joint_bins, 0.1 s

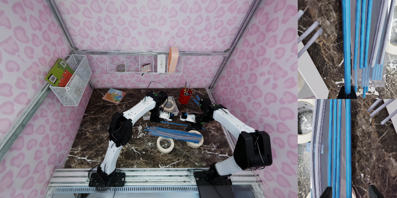R joints 6 88 63 -55 -29 -72, 287 -196 121, 8 49 -87, 98 -18 0, 44. L joints -39 125 115 -76 7 60, 323 7 120, -4 -14 -99, -98 18 1, 3. Camera -104 70 871, 64 -1 -77, -1 -100 0

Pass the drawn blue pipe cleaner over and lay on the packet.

128 128 128 128 128 128 108 128 128 128 128 128 128 0
